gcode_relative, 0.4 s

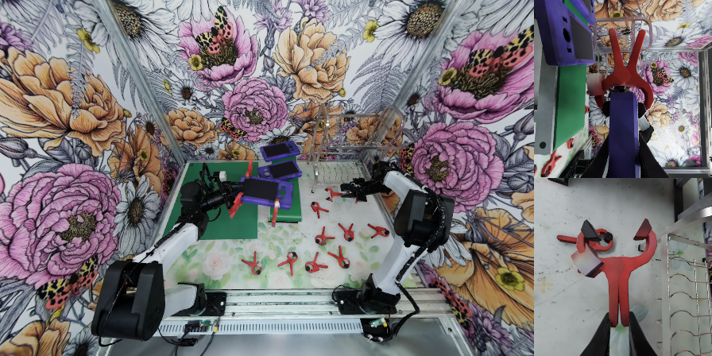R 419 -318 102, 28 55 -78, 94 1 35, 18. L 334 135 276, 47 -88 0, -1 0 100, 22. Camera -65 58 796, 65 -1 -76, -1 -100 0

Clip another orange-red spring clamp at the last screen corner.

T1 G91 G1 X15.7 Y53.7 Z44.4 A5.9 B-13.2 C6.7 S0.0
T2 G91 G1 X0.0 Y0.0 Z0.0 A0.0 B0.0 C0.0 S0.0
